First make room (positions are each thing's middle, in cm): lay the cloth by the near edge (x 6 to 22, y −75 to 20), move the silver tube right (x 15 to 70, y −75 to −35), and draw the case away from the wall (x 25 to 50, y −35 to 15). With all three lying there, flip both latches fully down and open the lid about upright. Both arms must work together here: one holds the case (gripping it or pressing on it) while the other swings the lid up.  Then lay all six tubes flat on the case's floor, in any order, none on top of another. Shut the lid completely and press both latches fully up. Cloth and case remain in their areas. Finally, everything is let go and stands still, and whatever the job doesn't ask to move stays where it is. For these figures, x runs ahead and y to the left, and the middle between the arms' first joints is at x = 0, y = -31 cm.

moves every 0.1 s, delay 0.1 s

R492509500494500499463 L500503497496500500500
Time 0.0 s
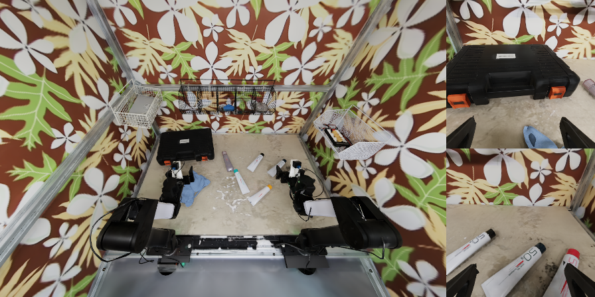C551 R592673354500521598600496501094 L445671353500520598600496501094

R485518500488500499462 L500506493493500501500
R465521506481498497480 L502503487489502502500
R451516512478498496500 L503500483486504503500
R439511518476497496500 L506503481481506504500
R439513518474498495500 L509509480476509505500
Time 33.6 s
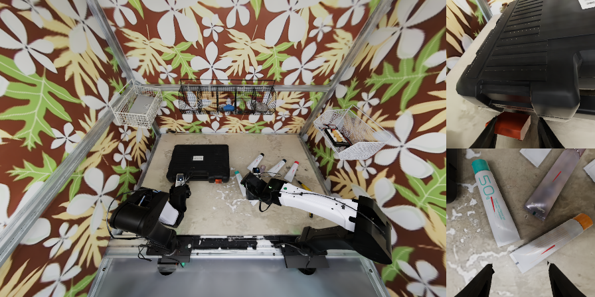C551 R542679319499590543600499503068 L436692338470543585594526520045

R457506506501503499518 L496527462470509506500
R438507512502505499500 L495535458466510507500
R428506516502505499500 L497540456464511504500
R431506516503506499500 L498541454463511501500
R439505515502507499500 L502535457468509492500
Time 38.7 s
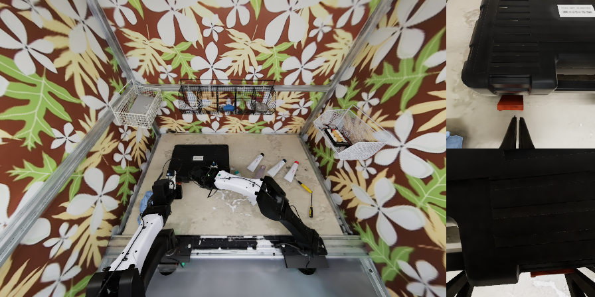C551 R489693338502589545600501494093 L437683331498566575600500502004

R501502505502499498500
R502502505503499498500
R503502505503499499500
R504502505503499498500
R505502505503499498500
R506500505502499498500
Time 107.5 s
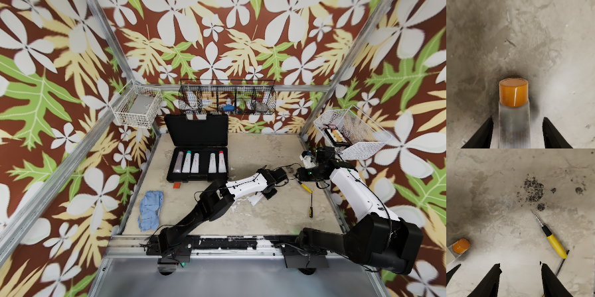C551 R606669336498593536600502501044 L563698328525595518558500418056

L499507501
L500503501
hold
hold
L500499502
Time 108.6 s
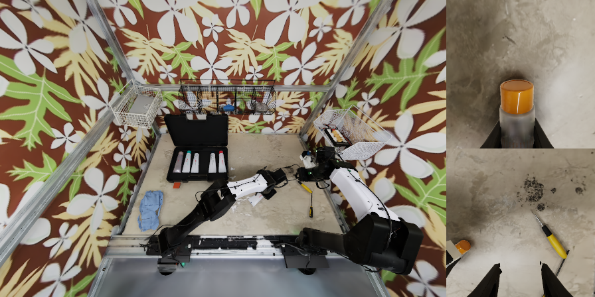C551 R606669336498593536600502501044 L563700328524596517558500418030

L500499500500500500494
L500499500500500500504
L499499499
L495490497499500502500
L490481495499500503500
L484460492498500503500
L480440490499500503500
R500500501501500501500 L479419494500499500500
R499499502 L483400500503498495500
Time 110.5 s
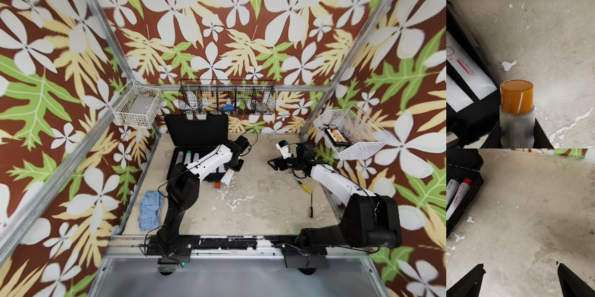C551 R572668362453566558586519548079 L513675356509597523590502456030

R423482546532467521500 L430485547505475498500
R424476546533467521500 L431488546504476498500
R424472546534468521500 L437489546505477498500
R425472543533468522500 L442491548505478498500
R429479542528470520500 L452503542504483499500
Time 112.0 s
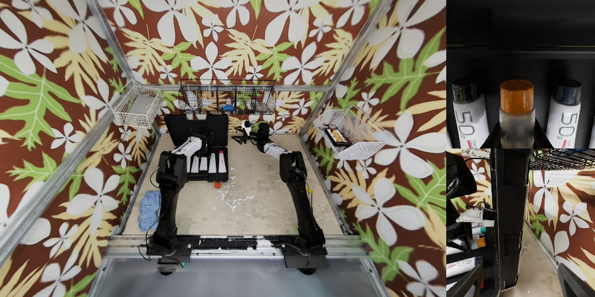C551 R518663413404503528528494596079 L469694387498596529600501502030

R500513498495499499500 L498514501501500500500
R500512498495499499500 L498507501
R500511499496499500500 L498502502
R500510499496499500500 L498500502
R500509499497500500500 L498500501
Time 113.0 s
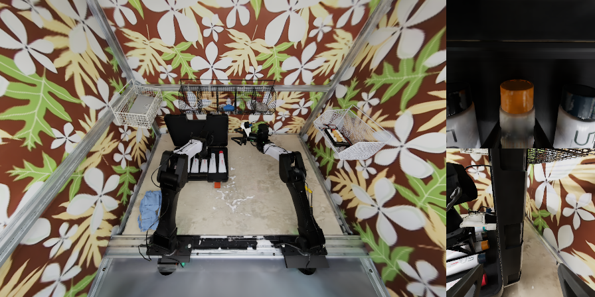C551 R518666412404505527527498596079 L469699387499596529600501502030

L499498500
R500497501 L499498500
R500497501 L499498500
R500496501 L499498500
R500497501 L500498500
R500497501 L500498500
R500497501 L500498500
R500497500 L500498500
R500497500
R500497500
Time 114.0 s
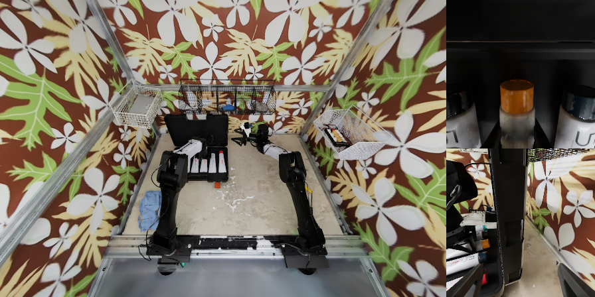C551 R518667412404505527527499596079 L469699387499596529600501502030

R500497500
R500498500
R500498500
R500498500
R500498500
R500498500
L499499498499500500514
L499499497499500500514
L498490494497500500510
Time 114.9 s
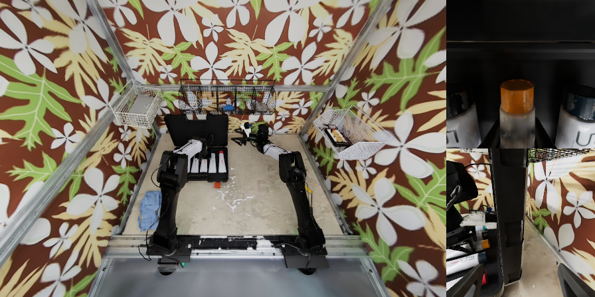C551 R518667412404505527527499596079 L469699387498596529600501502038

L498481491496500501500
L499460493497501501500
L500441498
L498425502506507503540
L495421501511512507540
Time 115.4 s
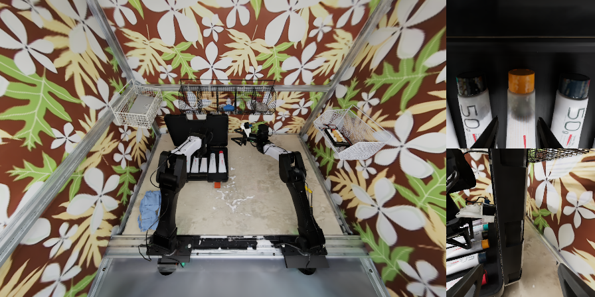C551 R518667412404505527527499596079 L468689386497596526600503501053

L486441486513520514531
L481461478515526521511
L476484465514531526506
L475492465515535529500
L475492466517538531500
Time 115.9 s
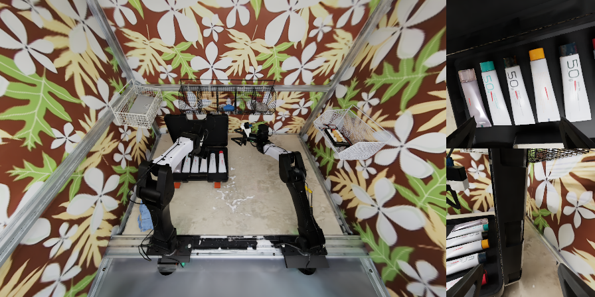C551 R518667412404505527527499596079 L459672374487591540595523478093

L476487468519540532500
L475486467521543533500
L474487465521544534500
L473493461519544534500
L473496459518544534500
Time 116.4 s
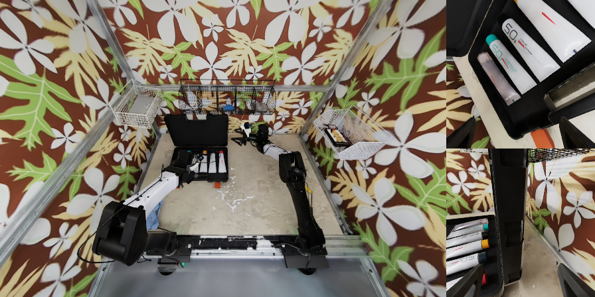C551 R518667412404505527527499596079 L446674349481577561558559444093

L479498466515538528500
L487499472512534523500
L497497486509525515500
L503498493506518509500
L509498501503513504500
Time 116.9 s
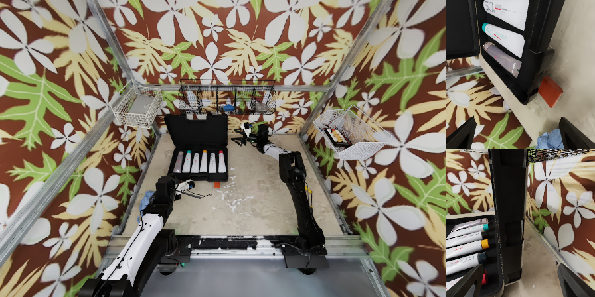C551 R518667412404505527527499596079 L434676332482562577515579440093

L509498505502509501500
L509498506502507499500
L508498506502505498500
L507498506502504497500
L507499505502504497500
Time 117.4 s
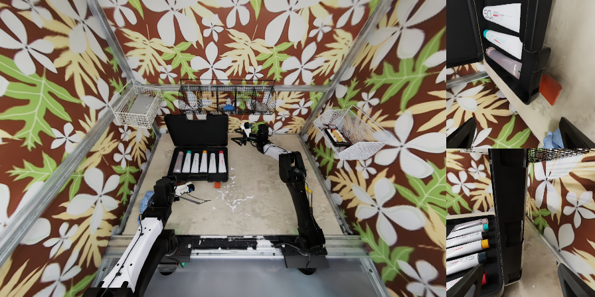C551 R518667412404505527527499596079 L435676332485560578507580440093

L506498505502503497500
L504499503
L503500502
hold
hold
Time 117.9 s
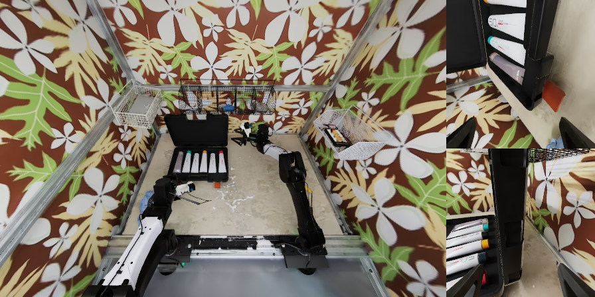C551 R518667412404505527527499596079 L436675333489559580508581441093

hold
hold
hold
R491502502499500499500
R483505504498500499500
R474506507
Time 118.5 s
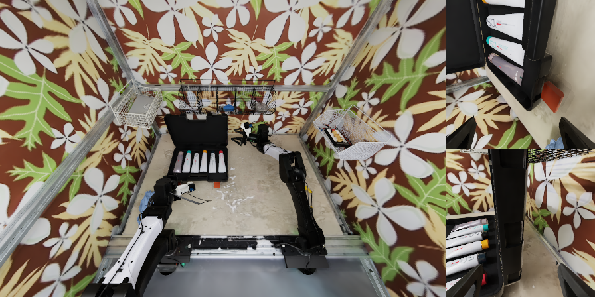C551 R518665412404504527527498596079 L436676333489560579508580441093

R466517508495500499500
R468532508492501498500
R474544508490501497500
R484545508489502497500
R490538508491502497500
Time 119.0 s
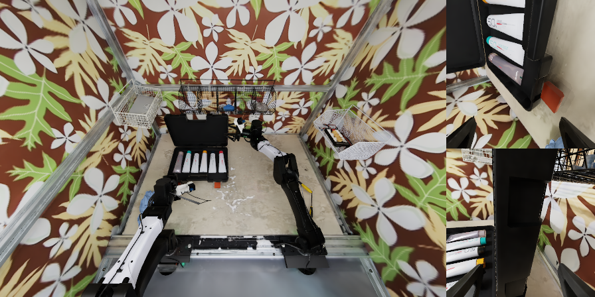C551 R506659414403501525525492596079 L436676333489560579508580441093

R494531506493502498500
R495527505495502498500
R494522499502501498479
R493518494508500497479
R493510484514498494489
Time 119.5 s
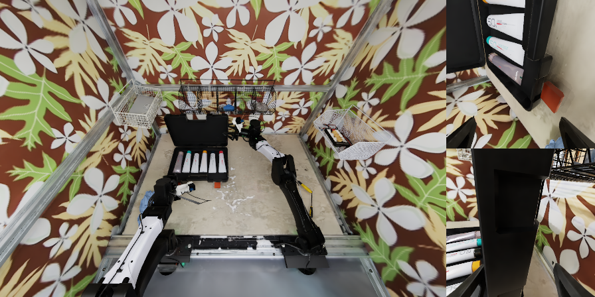C551 R504659416404501527526491596065 L436676333489560579508580441093

R494496476518497493500
R496472469522496492500
R497453466526494492500
R496451458528491491500
R493459449528489489500
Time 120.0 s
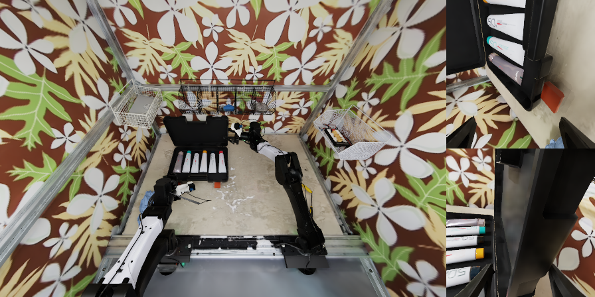C551 R505658408404507527524473593059 L436676333489560579508580441093

R491477442527488487500
R490491439526487485500
R491510442526488483500
R494524446526490482500
R497538452525493481500
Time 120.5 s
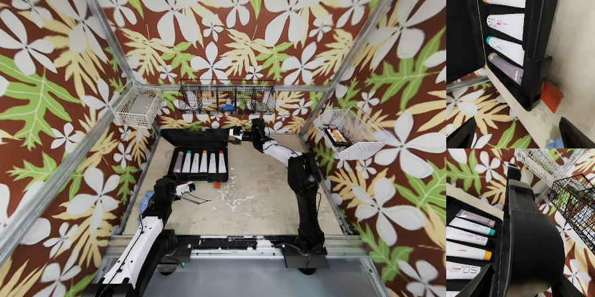C551 R503645388403514520507439579059 L436676333489560579508580441093

R500545457525495481500
R500548464524497481500
R502544473525499482500
R504541480525500483500
R505539483524501483500
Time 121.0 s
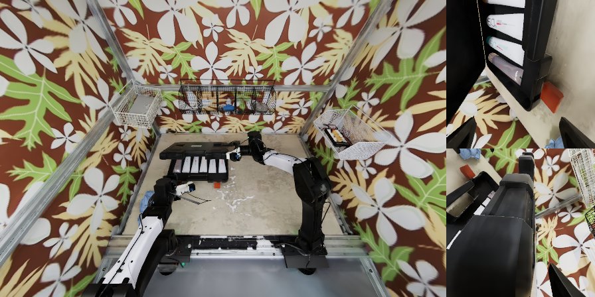C551 R502660370406530517485421559059 L436676333489560579508580441093

R505535487522502484500
R505530491520502485500
R506521495519501488500
R506515497519501490500
R507510497518500493500
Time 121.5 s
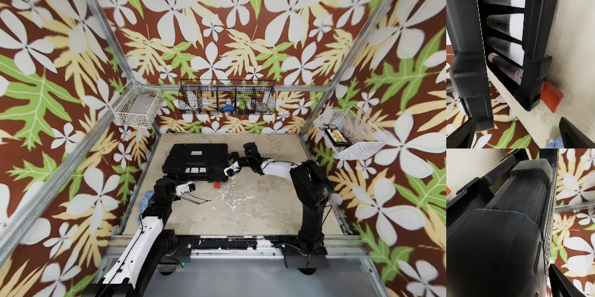C551 R503676362414546523467416544059 L436676333489560579508580441093

R507507497517499494500
R507502496516499496500
R507497495515498498500
R510492494513498501500
R512488494512497502500
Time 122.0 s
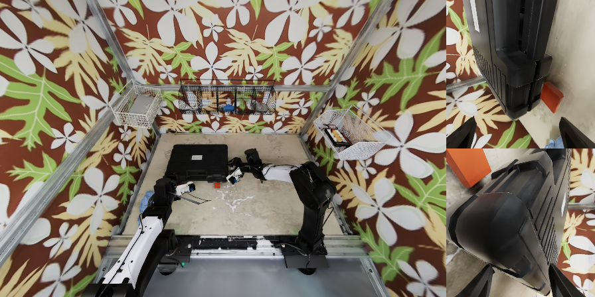C551 R508683359420552530458416533059 L436676333489560579508580441093

R518490496508500502500
R525499496503503501500
R526500482496518503535
R524496467492532506535
R520494452489541507518 L500499500
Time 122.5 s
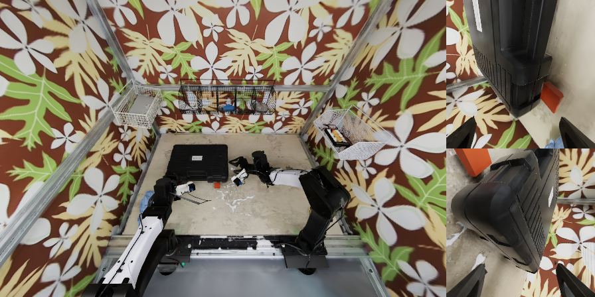C551 R516678355422548540462412530084 L436676333489560579508580441093

R516491450489546508500 L500498501
R509494459490544508500 L500501502502500500500
R505500466490541506500 L500504504
R487510481492529503500 L500510503
R475519490493520500500 L500513504503500500500
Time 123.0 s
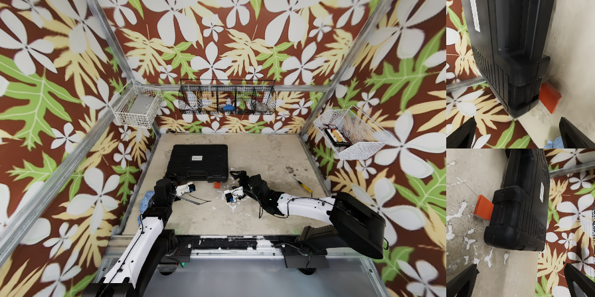C551 R513671331437545563485413547093 L436677333489560579508580441093

R467519500495513499500 L500513504503500500500
R464517503497509499500 L500511504
R471520503498506499500 L500504505503500501500
R478524505498504499500 L500502504
R491530507498504499500 L499497505503500501500
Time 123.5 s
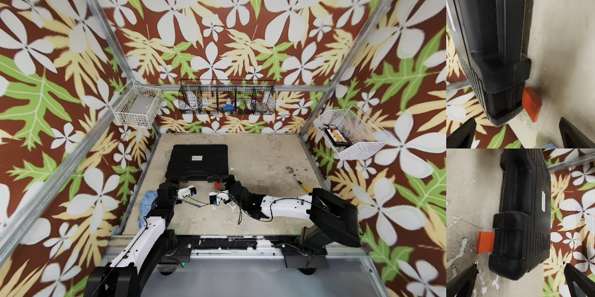C551 R498674330443546568491415551093 L436685331489562578508578439093

R497530507498503499500 L499498504
R499524506 L500497504
R500520504 L500497504
R501516503 L500496504
R502515502 L500497503
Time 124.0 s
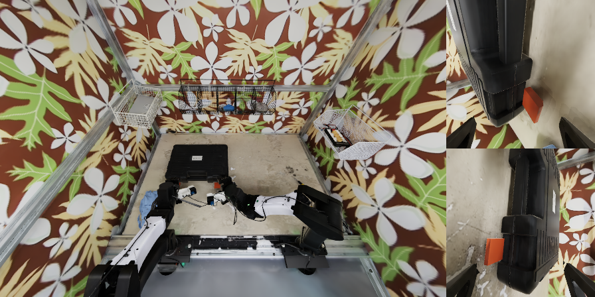C551 R496680331444548568491415552093 L436685332489561578508579439093

R503515502 L500497503
R504516501498502498500 L500497502
R505517501498502497500 L500498501
R505517501497502497500
R505515501498502498500
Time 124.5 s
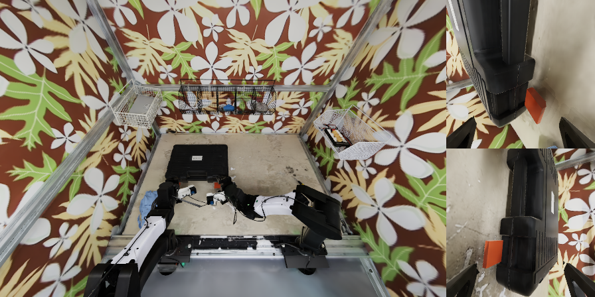C551 R496681331444547568491415552093 L436685332488561579508580440093

R504509501
R503505501
R502502500
hold
hold
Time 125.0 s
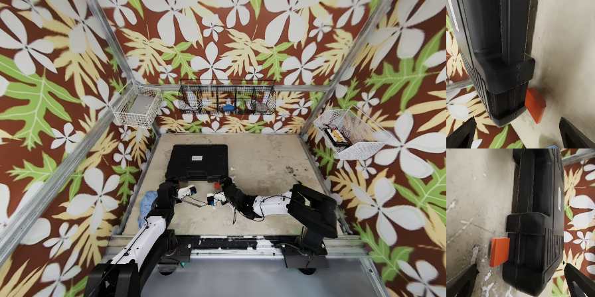C551 R497684331446549568491416553093 L436685332488560579508580440093

hold
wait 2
R499503503 L499500506502501499500
R499505506 L499500511504501499500
R499508510 L498503515504501500500
R497509511 L499506516503501500500
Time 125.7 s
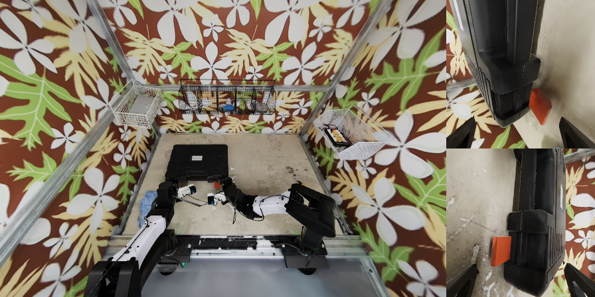C551 R497686332447549569491416554093 L436684334488559580508581442093

R495506513 L499507517
R492502514501497501500 L500504518503501499500
R490496516501497502500 L500499520503501499500
R490496516501496501500 L500496521503501499500
R491496512501496501500 L501495518503501499500
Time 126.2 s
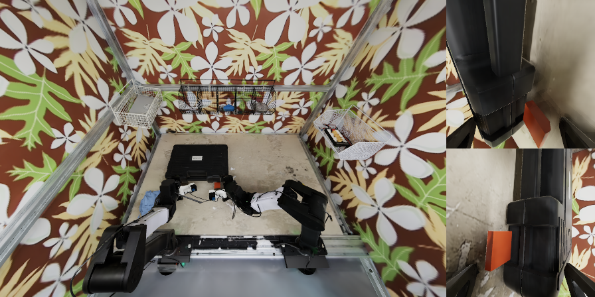C551 R499690338449550570493416554093 L435690338488561578507579439093

R491496509501496500500 L501497513
R491497504501496500500 L501499507501501498500
R491497501500496499500 L501500504
R493496499499496499500 L501499502498501498500
R494494499498496498500 L501499500497501498500
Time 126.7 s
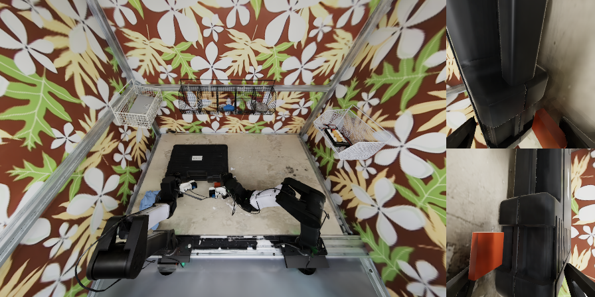C551 R499690341448549570493416554093 L435690341488560579507580440093

R495492500496497497500 L501497500495501498500
R496490500494497497500 L501495498493501498500
R497489501491497497500 L501495500490501498500
R498487503489497498500 L501494503489501497500
R497485504487497499500 L500494507489500497500
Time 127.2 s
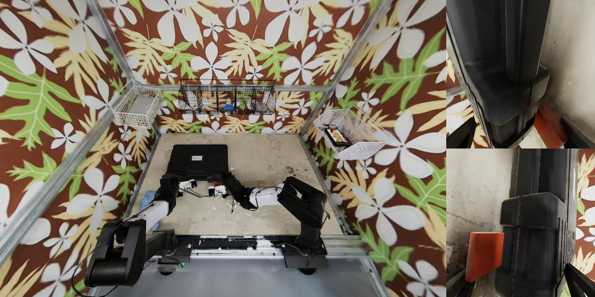C551 R498690342450555567490420559093 L435688342489566574507575434093

R496484505487497499500 L500493509489500496500
R495485504486497499500 L500494511489500496500
R495486503486497500500 L500494512490500496500
R495486503486497500500 L500493514492499496500
R495487502486497500500 L499492516493499496500
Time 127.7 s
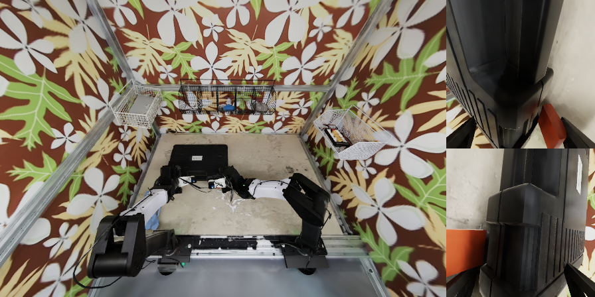C551 R498688347451565559489429569093 L435687344490578562508563423093

R495490503487497500500 L499491518495499496500
R496493504487497500500 L498491520496499496500
R496494507489498500500 L498491520497499497500
R495493509491498500500 L498490521499499497500
R494490510494499501500 L497488523502499498500
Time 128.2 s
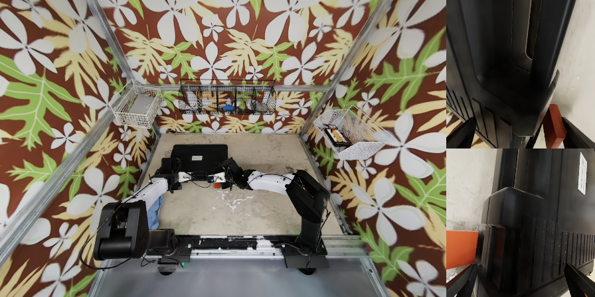C551 R497686349451573548487440579093 L435687347492585551508552415093

R493488511497500502500 L497486524505499498500
R494487510 L498486522507499498500
R494487509501500503500 L498486520507499498500
R495487508502500503500 L499486519508499498500
R495487508502500503500 L499486519508499498500
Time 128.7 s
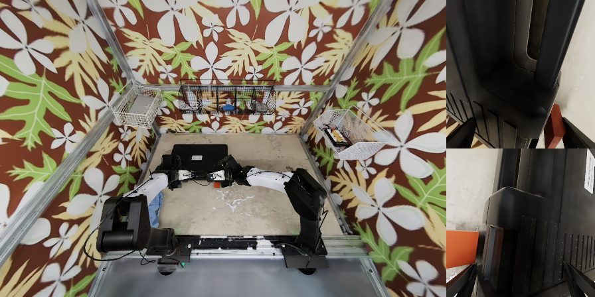C551 R497686350452576543486445582093 L434687348492587548509549413093

R495487508502500503500 L499486519508499498500
R495487508502500503500 L499486519508499498500
R495487508503500503500 L499487518508499498500
R495488507503500503500 L499489516507499499500
R496490506503500502500 L500492511505499499500
R496492504502500502500 L501495508504500499500
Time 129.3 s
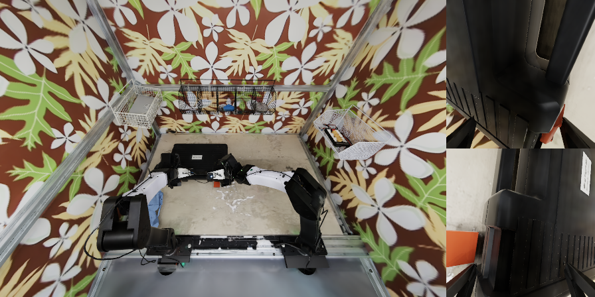C551 R497685351451576543487445582094 L434685351492586551510552415094

R497494503 L502496506503500499500
R499497501 L502498504
L502499502
L502499501
L502500501
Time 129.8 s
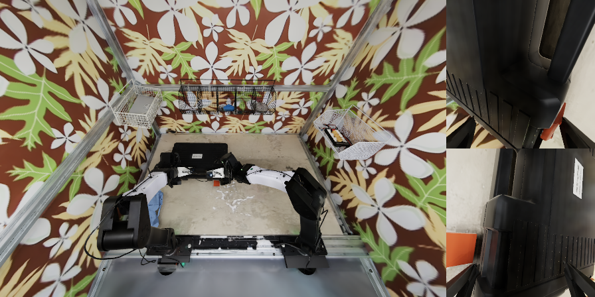C551 R496683352450574545488443581094 L434684353492584553511554417094

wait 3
R496495492504501501500 L501500492
R492489485508502503500 L501500485500502500500
R492483469517503505500 L501500480
R493479455523503506500 L502502475
R498486454523502505500 L500506475497502501500
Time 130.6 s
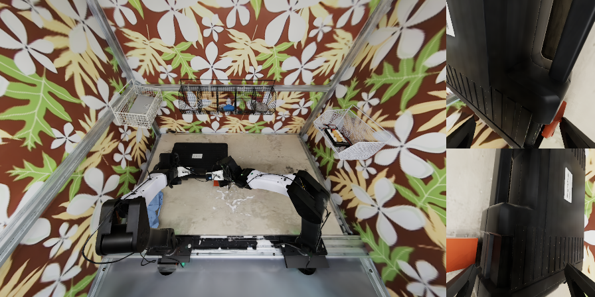C551 R494681348448567553491434575094 L434681353494581558511559420094

R501492466521503504500 L498517471491501501500
R505502483517503502500 L497523472488501502500
R509510492513503500500 L497524472488500502500
R508512494510502499500 L497524472488500502500
R506516493507501498500 L497524472488500502500
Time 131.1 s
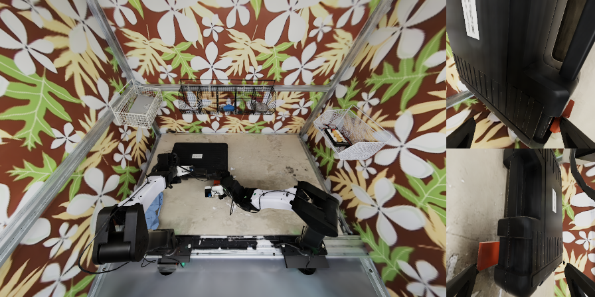C551 R494679337446550567495418557094 L435678354495578563511563423094

R505521490503500495500 L497523472488500502500
R506526489500499493500 L497519476488500502500
R507525490499499493500 L497514481490500502500
R506524490498499493500 L498511485492500502500
R506524490497499493500 L498508489494500501500
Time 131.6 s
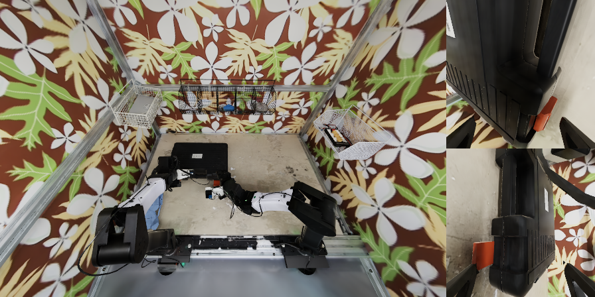C551 R494678337445544571498414551094 L435682349495581558510558419094

R505524490497499493500 L498505492496500501500
R505524490496498493500 L499503496
R505524489496498493500
R506521490497499493500
R504515493497499495500
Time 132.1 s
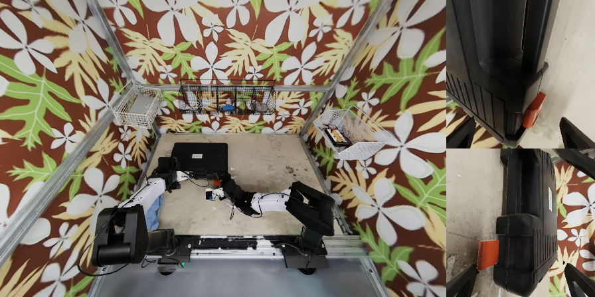C551 R495681336446546571496415552094 L434684347494584554509554417094

R503509496498500496500
R503505499
R502503500
hold
hold
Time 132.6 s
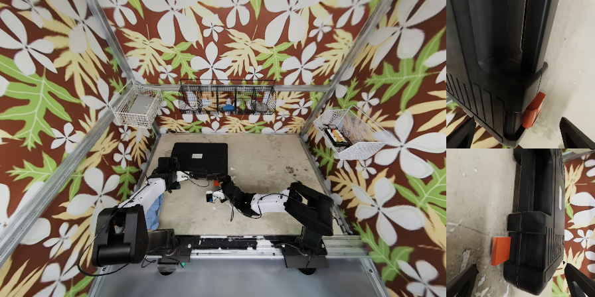C551 R496684334448549569492416554094 L434684347494584554509554416094

hold
hold
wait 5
R499500503
R499502506501500501500
R498505509
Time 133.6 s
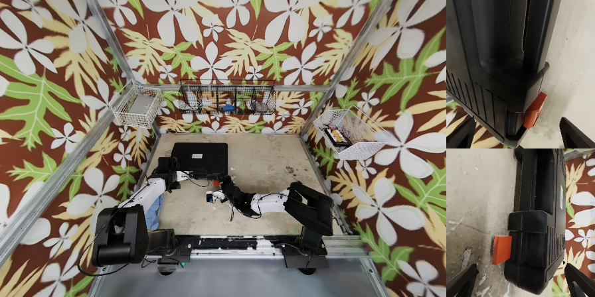C551 R496685334448550569491416554094 L434684347493584554509555417094

R497505511
R496502515501499503500
R495498517502499504500
R493494517502498505500
R493495517501498504500
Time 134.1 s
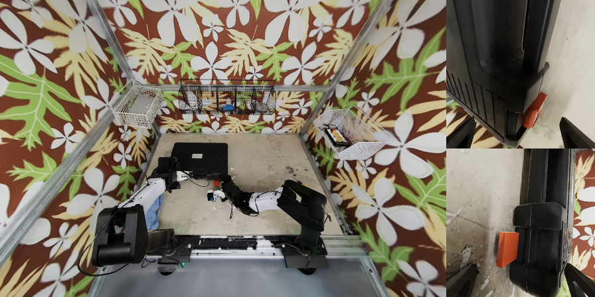C551 R497690338451551570491417555094 L434684347493584554509555417094

R494496516501497503500
R494496516501498502500
R495496513501498502500
R494496510501498502500
R495497506500497502500
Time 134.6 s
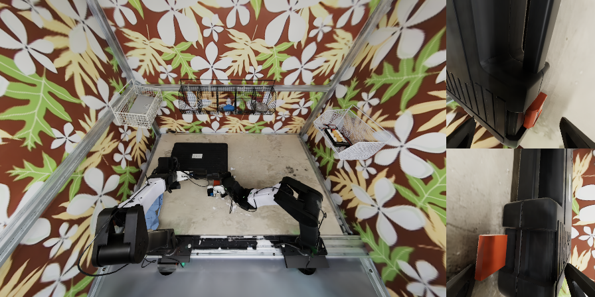C551 R497690343450550571492416554094 L434684347493584554509555417094

R496497503
R497496502499498501500
R498494502498498500500
R499492502496498499500
R500490502494498499500
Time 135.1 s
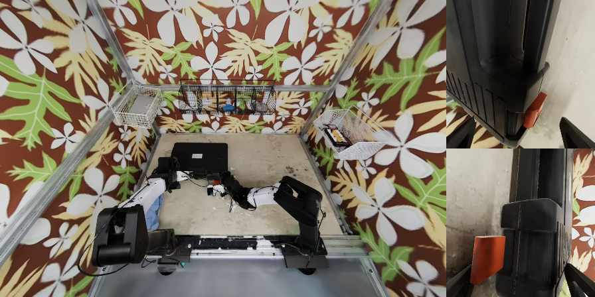C551 R496690344450551570492417555094 L434684347493584554509555417094

R501489503491498499500
R502487505489499499500
R501485507487499500500
R499483508487499501500
R498483507487499502500
